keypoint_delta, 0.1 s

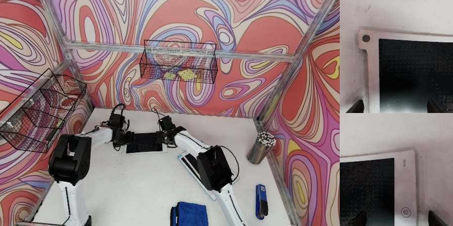R -21 824 592, -25 83 49, 97 25 7, 69. L -222 826 573, 20 89 40, 96 -25 8, 68. Camera 856, 1 71 70, 100 -2 0

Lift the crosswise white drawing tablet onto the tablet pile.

R500507500505502500496499500 L499508503497502499505500500
